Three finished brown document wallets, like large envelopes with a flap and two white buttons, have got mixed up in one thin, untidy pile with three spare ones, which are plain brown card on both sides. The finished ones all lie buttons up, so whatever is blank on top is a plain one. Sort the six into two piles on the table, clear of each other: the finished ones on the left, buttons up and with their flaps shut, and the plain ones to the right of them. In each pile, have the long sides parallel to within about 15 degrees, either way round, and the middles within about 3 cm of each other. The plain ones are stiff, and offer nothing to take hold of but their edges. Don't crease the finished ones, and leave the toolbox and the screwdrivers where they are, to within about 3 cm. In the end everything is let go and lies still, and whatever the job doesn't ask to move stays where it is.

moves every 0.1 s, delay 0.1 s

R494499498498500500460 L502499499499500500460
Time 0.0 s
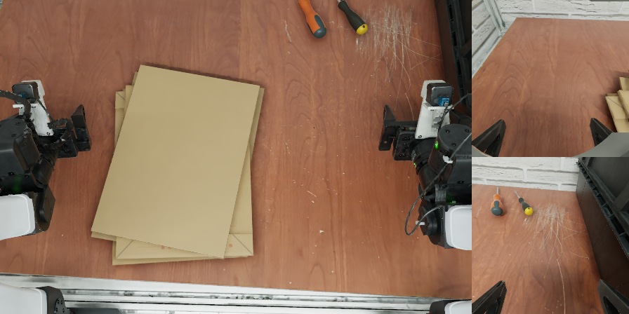C571 R574699343502541591600494500095 L412703346493547588600501507094

R488499496497501501460 L504498499497501500460
R473496492492502502464 L509496497493502500465
R462492490488504503485 L512491496491502500485
R451489488481506504492 L519486496485504500492
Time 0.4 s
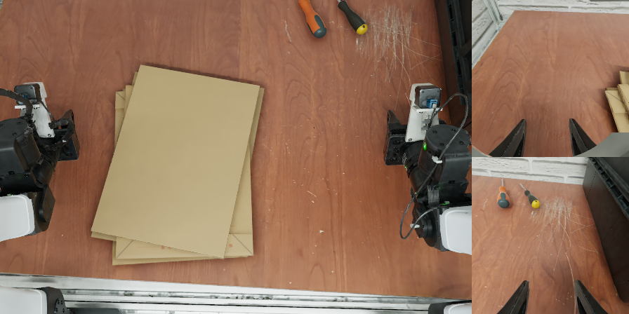C571 R565700341499548588600495504041 L414703345495551586600502505041

R448492484474510504500 L522489493479505500500
R448502477466513504500 L527495486467507500500
R451511469460514503500 L531504478458508500500
R454519464456515502500 L534511470451508500500
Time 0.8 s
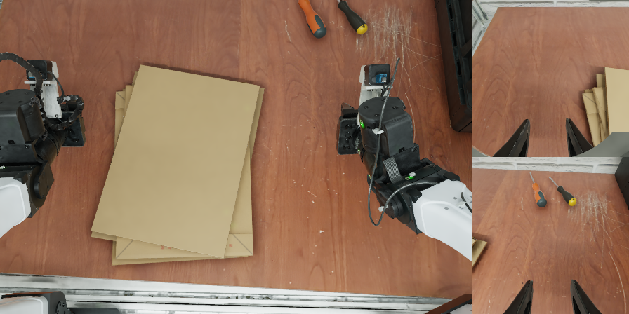C571 R541692341494565576600504504040 L423695348501566575600503497040

R455523460453515500500 L534518463447509501500
R454522458454515500500 L530527457447508501500
R452518457455513501500 L526527454449507502500
R452515456457512501500 L522524456456506501500
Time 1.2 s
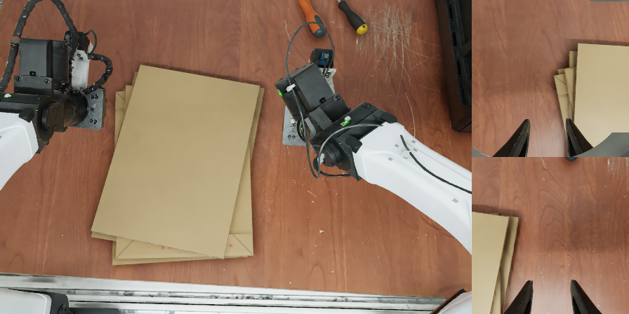C571 R520696336496589545599508493040 L434697344505591540599501485040

R451513456459511501500 L520519462462505501500
R456512459465510500500 L515519467469504500500
R461511461469508500500 L511519473473503500500
R475518466477507498500 L506518478480502500500
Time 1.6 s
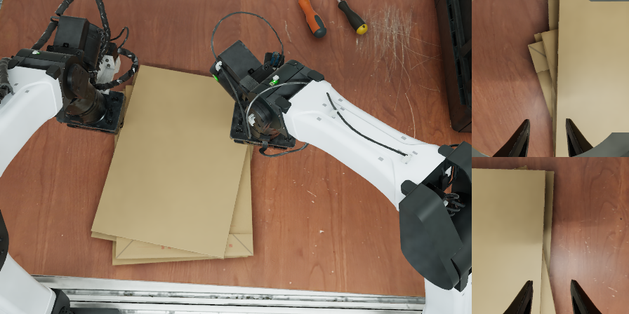C571 R501699329493599515598509484040 L439704339505599512598498480040

R485525473483506498500 L504516483485502499500
R496527480488504497500 L503512486490501499500
R501526487492503497500 L503509490493501499500
R503523491495502497500 L503510491494501499500
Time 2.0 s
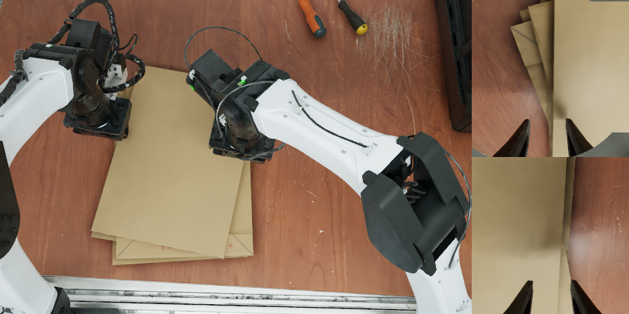C571 R496706324493600503598508480040 L439708337504600503598496480040

R503522493497502498500 L502513492495501499500
R502519495497501498500 L502514492495501499500
R502517495497501498500 L502514491495501500500
R502512496498501498500 L502511490495501500500
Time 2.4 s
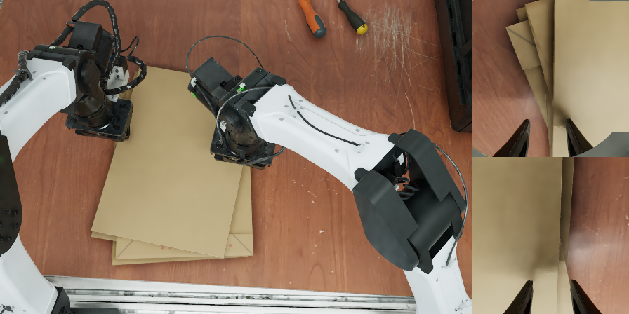C571 R496710323493600503598507479040 L440711337505600503598496480040

R503510495497501498500 L502508490495501500500
R503508494497501497500 L502506490495501500500
R503507494497501497500 L502506490495501500500
R504507494497501497500 L502506490495501500500
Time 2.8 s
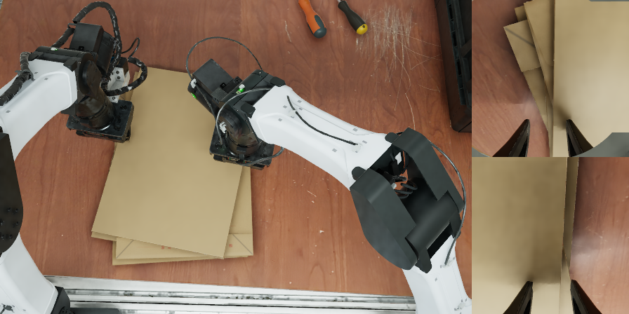C571 R496711324493600503597508479040 L440711337505600503598496480040

R504507494497501497500 L502506490495501500500
R504506495497501497500 L501506490495501500500
R503505495498500498500 L501505491496501500500
R502504496 L501505491496501500500
R502503496 L501505491496500500500
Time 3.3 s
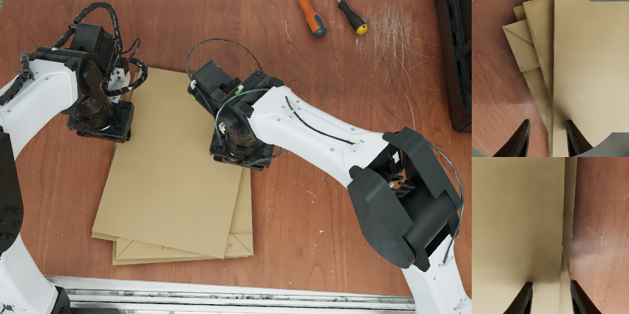C571 R496712323493600502597507478040 L440712337505600502598496479040

R502503496 L501505491496500500500
R502503497 L501504492496500499500
R502502497 L500504492496500499500
R502502497 L500504492496500500500
R502502497 L500504492496500500500
R502502497 L500504492496500500500
R502502498 L500504492496500500500
R502501498 L500504493496500500500
R502501498 L500504493496500500500
R497501501 L506502493496500499500
R492501505499500500500 L512501493495501498500
R486499506500500502500 L518501492495501497500
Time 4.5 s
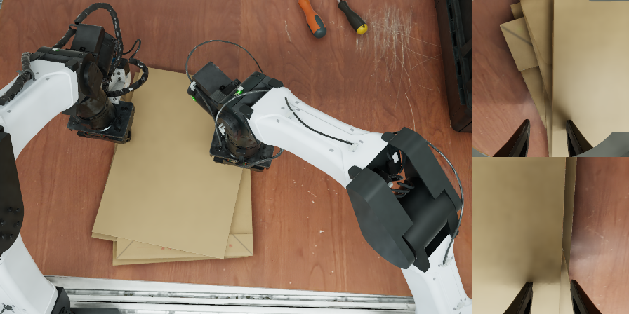C571 R496712323494600501597506478040 L440711336505600502598496479040

R480498508502499505500 L524501491495501496500
R474496509504499508500 L528501491496501494500
R469495512505499510500 L530501491496501492500
R464491514506499515500 L529500491496500489500
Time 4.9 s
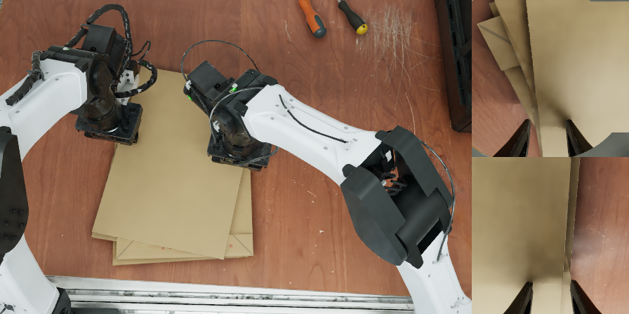C571 R495712323496600500598504479040 L444711335504600500597496477040

R460487516508498519500 L529498492495500485500
R463482516508499523500 L523495493495500483500
R468477516509499525500 L521491494494500480500
R469467515510498530500 L521481493493500474500
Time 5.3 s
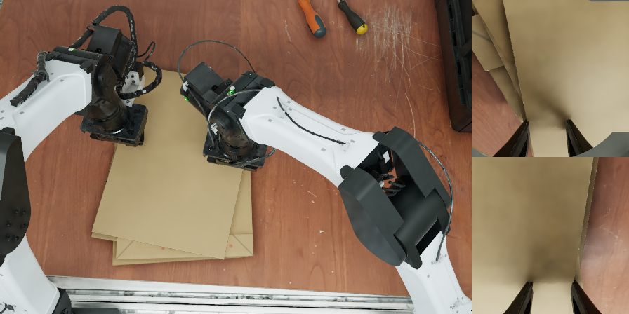C571 R493713323490600502597510479040 L446711335509600499597491478040

R471457515510498533500 L520472493492501471500
R470439517510497529500 L520457495495501476500
R469422521510498525500 L519445500498501482500
R468425524511498521500 L516452503501501487500
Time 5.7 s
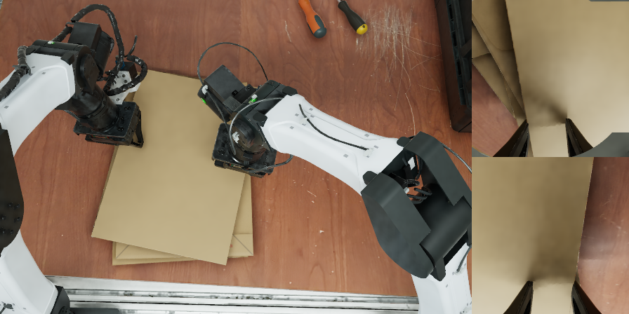C571 R494710320480598500596519478040 L447706332524596490594474480040

R467433524512498520500 L516462502502501489500
R467444522513498520500 L516472499502500489500
R468451522512498520500 L516475500503500489500
R467452523513498521500 L516475503504500490500
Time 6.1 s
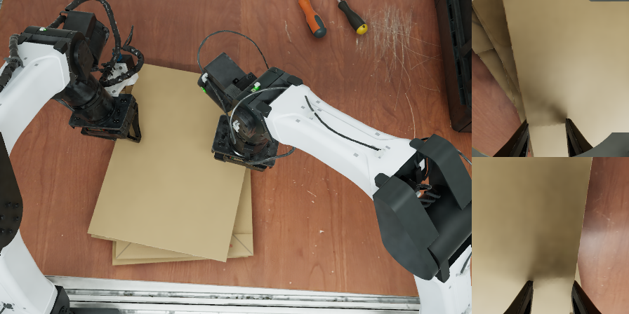C571 R494705321480598499596519478040 L447703332525596488594473480040

R466452524513498521500 L516475504504500490500
R467455524514498520500 L515477504505500490500
R467462523513498519500 L515481502504500490500
R468472520511498517500 L516487500502500491500
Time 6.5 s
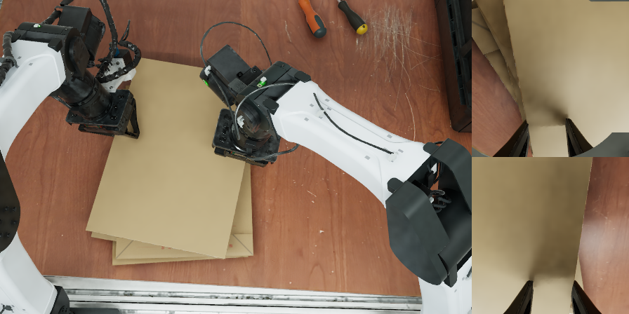C571 R494699322477597502595523479040 L447699333526596491594473480040

R468477520510498516500 L516490499501500491500
R468477519510498516500 L517490499500500491500
R468477520510498516500 L517490499500500491500
R475477520510498516500 L523490499501500491500
R482477520510498516500 L530490500501500491500
R501477520510498515500 L548489500501500491500
R518478519510497515500 L564489500502500490500
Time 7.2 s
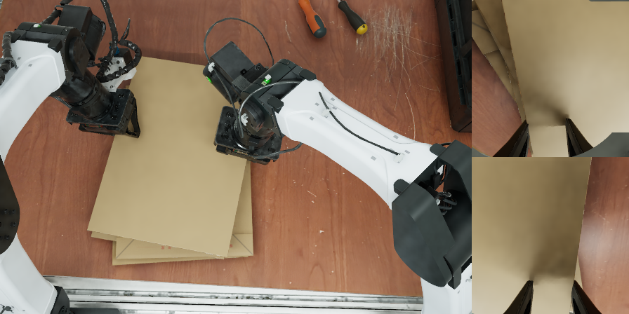C571 R497698322476597502595524479040 L449699333526596491594473480040

R535482520510495514500 L582489501503498490500
R545486523510493514500 L591490503503495490500
R550490523510490513500 L596491504503492489500
R552493521510488512500 L598493506502490489500
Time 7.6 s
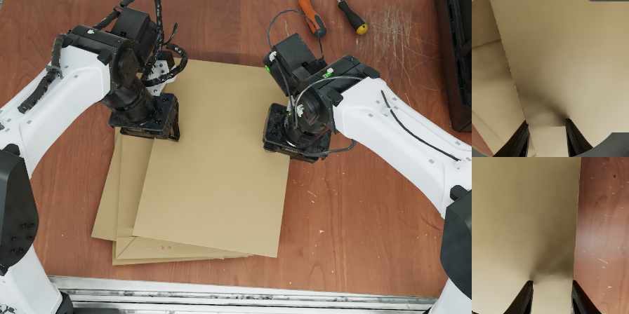C571 R520696323475597501594525478040 L471697329526596492594473478040

R551495517509485512500 L599495506502488489500
R552496512507484512500 L601494508503488489500
R553497507505484511500 L602493510505488489500
R554498502503484511500 L603492512507488488500
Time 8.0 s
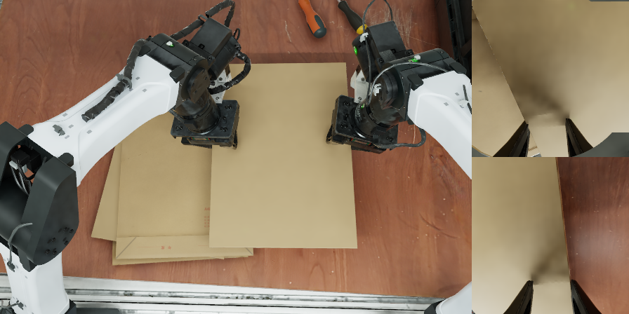C571 R546696326475597503595526484040 L496698325526596491595472486040

R546506496501485511500 L597499514507489488500
R540514492500486512500 L591505515507491489500
R518533489499488512500 L570522519508492489500
R501550489497490512500 L553536521509494489500
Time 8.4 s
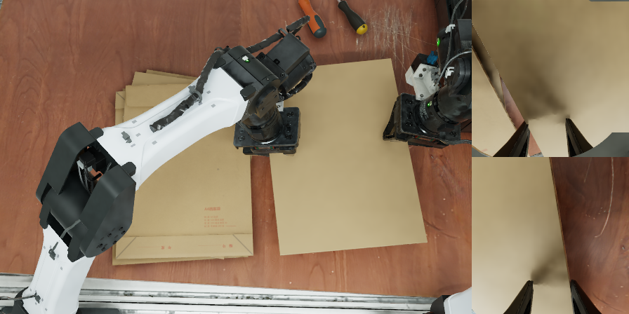C571 R567699327475597505596526491040 L519702322527596491596472492040

R485554490497491512500 L537537523510495489500
R481550494497494512500 L533534527511496488500
R482534496499497511500 L534523528512498487500
R482524498500498511500 L534514528513499486500
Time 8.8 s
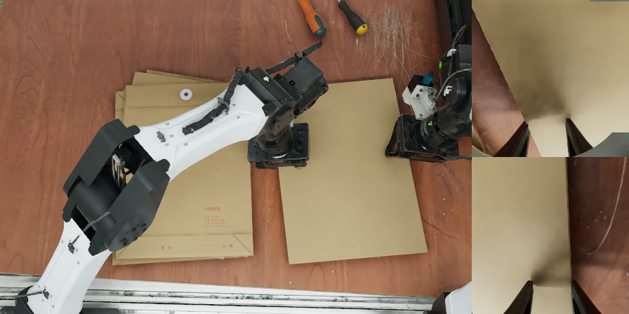C571 R568714326473596501596527496040 L519715322525596490597475496040

R487516497499499508500 L525509526512498489500
R492513495498500506500 L516508525511497493500
R501510493496500502500 L504510524510497498500
R510509491495501497500 L492511523509496504500
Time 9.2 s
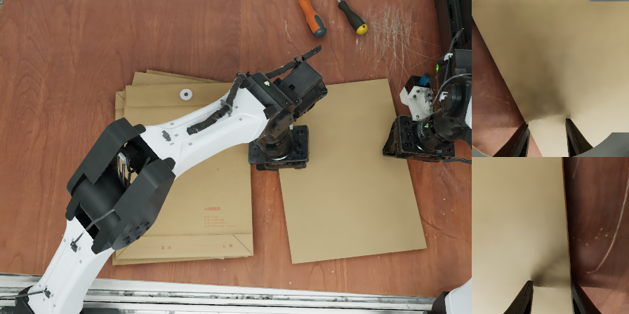C571 R568716328473596505596527498040 L519716322525596490597474497040

R515506490495501495500 L487507522509496506500
R520502491495501493500 L482502521509496508500
R519494491495500491500 L482494521509496510500
R518487493496501490500 L483487521509496511500
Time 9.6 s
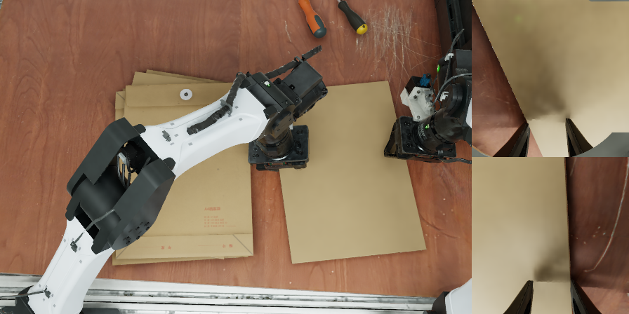C571 R570716327475597503597525498040 L519716322524597491597476496040

R515489493497501491500 L485487520509497510500
R512493493497501493500 L489492519508497507500
R511498492497501494500 L488500516506497506500
R511500493497501495500 L489501516506497505500
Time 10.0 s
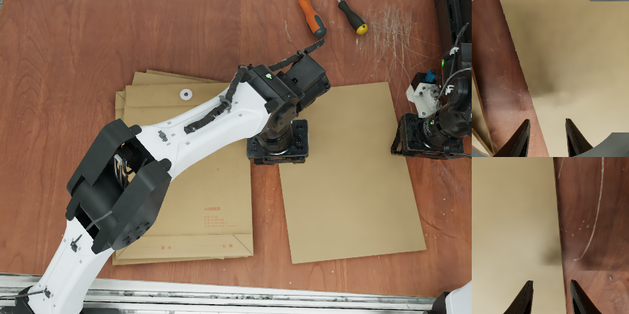C571 R571713327479598502598521498040 L517713323519598493598481497040

R510500494497501495500 L492501517507497504500
R510500495497501495500 L493500518507497504500
R508500496498501496500 L495500516506498503500
R505500498 L496501513505498502500
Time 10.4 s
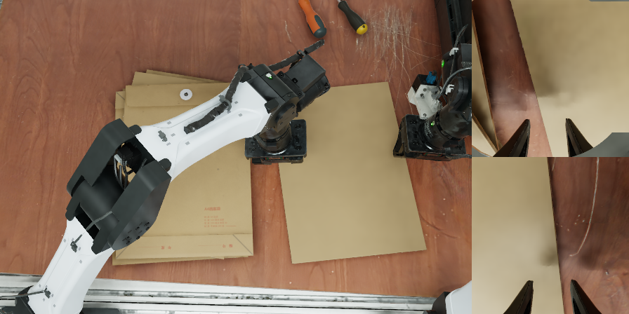C571 R573713326482598500598518498040 L516712325517598497598483496040

R503500498 L496504508503498502500
L497505504
L499504501
L500504499
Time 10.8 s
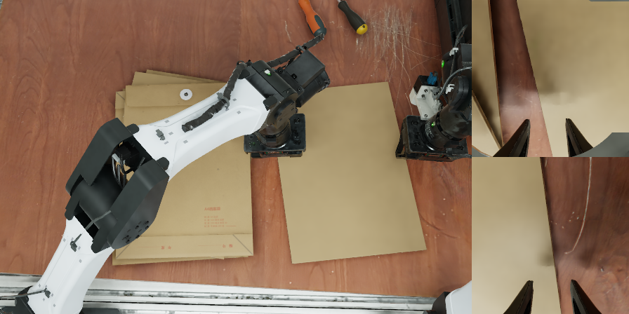C571 R573713325483599500599517498040 L516712328516599500599484497040

L499504498
L499504498
L499504498
L499503498
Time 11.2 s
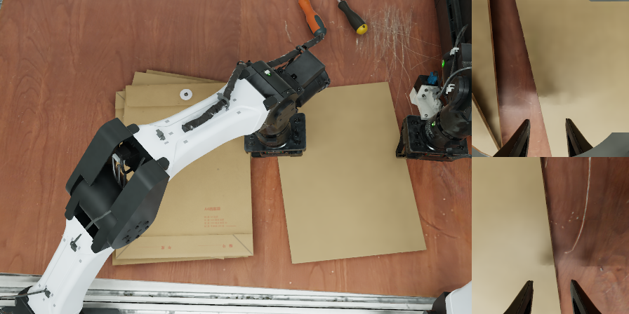C571 R573712325483599500599517498040 L516712328516599501599484497040

L499503498
L499502498
hold
hold
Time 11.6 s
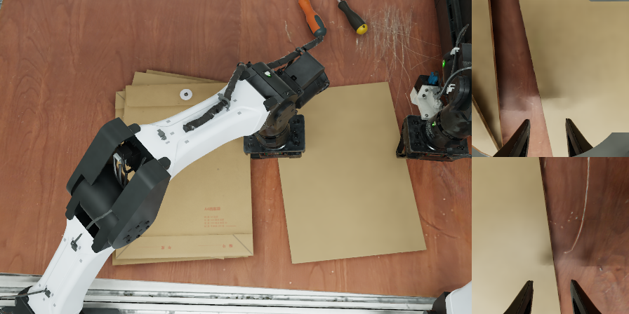C571 R573712325483599500599517497040 L515713327515599500599485497040

hold
L501492500499500499505
L501485500499500499505
L494476502500500501500
L489468505
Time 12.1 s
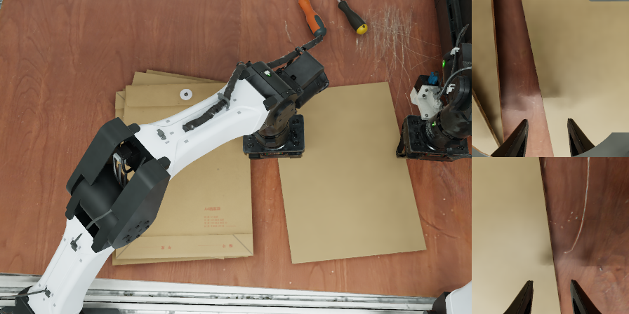C571 R573712325483599500599517497040 L515712327515599499599485498044

L469472511500500504500
L453477516501500505500
L437478521502500507500
L428478523503500509500
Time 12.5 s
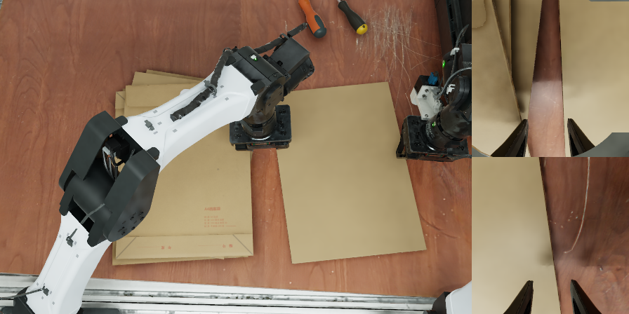C571 R573713325483599500599517497040 L503711332509600496600491502044

L429477523504502509500
L431479522504503508500
L440482517503504506500
L449484514503505504500
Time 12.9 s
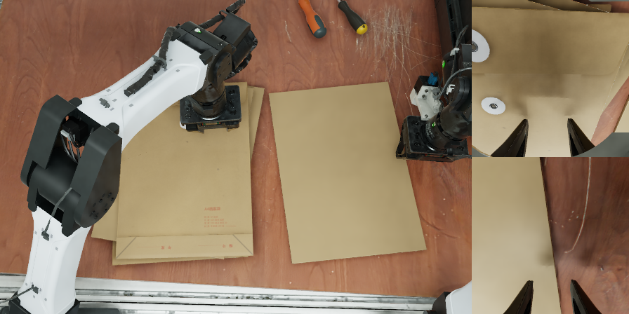C571 R573713325483599500599517497040 L481710341501600496600499506044

L466488509504506502500
L478491505504506501500
L491489504505505500500
L499486505505505499500
